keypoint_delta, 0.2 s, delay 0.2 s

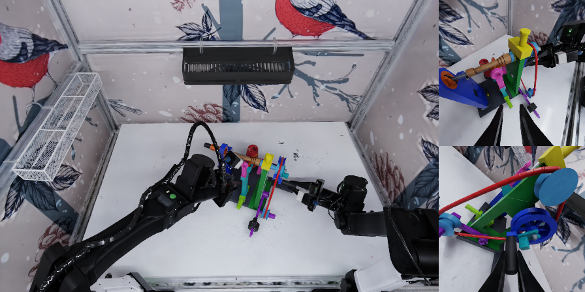R 246 740 453, -83 16 54, 26 -73 63, 18. L 41 645 408, 67 52 52, 61 0 -79, 25. Camera 876, 0 76 65, 100 0 0

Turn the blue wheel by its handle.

R495465485505499507503505501 L500500500497500503503500496
